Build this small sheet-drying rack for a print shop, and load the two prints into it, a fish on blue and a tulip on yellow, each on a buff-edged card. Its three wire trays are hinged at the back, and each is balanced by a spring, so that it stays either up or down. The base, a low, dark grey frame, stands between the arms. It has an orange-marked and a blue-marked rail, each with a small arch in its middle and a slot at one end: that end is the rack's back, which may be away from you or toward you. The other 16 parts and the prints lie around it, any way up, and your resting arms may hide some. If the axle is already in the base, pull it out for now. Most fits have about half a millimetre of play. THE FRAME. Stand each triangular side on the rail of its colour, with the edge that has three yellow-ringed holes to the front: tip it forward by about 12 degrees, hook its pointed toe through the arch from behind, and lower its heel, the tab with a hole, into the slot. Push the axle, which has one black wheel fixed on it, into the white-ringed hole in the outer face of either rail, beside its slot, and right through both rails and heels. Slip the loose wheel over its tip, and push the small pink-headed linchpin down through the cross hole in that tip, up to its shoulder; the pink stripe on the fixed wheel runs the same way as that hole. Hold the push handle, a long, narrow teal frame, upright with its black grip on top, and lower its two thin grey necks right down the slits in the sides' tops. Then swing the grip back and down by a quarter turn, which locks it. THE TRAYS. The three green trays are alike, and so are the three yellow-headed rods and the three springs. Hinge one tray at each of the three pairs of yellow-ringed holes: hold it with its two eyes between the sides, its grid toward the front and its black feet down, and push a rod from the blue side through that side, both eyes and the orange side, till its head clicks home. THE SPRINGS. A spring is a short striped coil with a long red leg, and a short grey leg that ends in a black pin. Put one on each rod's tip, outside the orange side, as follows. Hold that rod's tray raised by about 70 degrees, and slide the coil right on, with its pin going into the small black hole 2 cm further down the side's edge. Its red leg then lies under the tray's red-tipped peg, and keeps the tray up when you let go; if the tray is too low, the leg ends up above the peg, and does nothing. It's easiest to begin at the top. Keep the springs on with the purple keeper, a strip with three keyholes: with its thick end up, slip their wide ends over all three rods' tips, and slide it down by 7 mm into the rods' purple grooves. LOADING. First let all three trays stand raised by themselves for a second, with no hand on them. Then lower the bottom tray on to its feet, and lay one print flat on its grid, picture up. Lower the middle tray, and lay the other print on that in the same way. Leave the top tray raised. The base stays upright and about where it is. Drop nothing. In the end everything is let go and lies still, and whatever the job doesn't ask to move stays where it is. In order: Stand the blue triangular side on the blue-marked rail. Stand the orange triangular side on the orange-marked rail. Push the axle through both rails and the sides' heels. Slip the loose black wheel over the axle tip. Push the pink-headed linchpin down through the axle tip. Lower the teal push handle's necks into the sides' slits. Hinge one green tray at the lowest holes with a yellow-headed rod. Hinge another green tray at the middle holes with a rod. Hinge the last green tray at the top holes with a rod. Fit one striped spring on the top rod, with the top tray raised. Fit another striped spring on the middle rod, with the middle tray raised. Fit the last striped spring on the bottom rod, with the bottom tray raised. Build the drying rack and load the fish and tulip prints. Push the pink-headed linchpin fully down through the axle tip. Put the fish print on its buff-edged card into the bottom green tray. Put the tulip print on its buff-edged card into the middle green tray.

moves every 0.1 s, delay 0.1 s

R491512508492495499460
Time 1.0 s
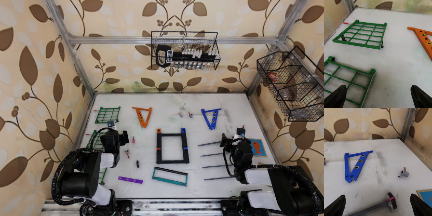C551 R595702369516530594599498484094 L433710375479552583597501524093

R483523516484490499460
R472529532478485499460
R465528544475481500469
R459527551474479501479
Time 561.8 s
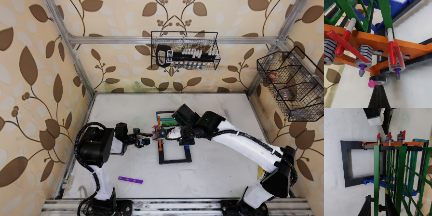C551 R519672350474589537492459591019 L485712375584534542507570429000

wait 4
L502501501
L504502502
L506503503
L507502503
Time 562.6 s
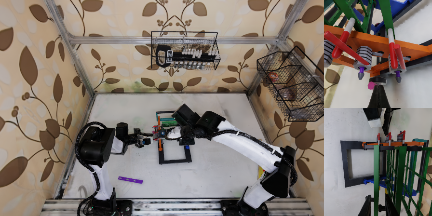C551 R519672350474589537492459591019 L487713375584535541506569428000

L506501505501500501500
L504499506
L500499508
L498500506
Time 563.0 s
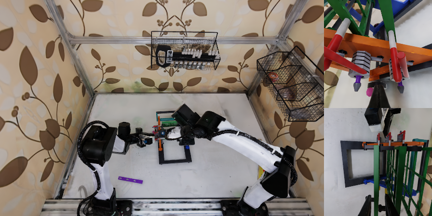C551 R519672350474589537492459591019 L488713376584535541506570429000

L497501505
L497501504
L498502504
L498502503
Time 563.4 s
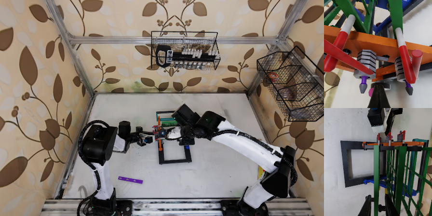C551 R519672350474589537492459591019 L488713378584535541506570429000

L498502503
L498501503
L498502504
L498502504
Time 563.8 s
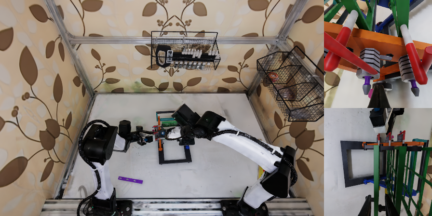C551 R519672350474589537492459591019 L489713379584535541506570429000

L498502502
L497501500
L496501496
L495500492500501500500
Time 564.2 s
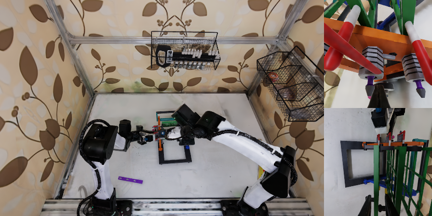C551 R519672350474589538492459591019 L489713380584535541506570429000

L491499489
L487499486500502500500
L485496486
L485491487501503499500
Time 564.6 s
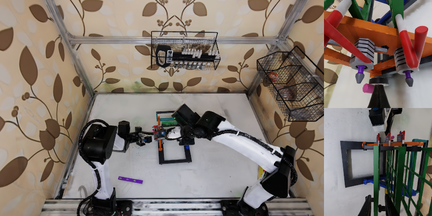C551 R519672350473589538492459591019 L485715378583536542506569428000

L486489487501503499500
L487489486501503499500
L488489487501503499500
L490489489501502499500
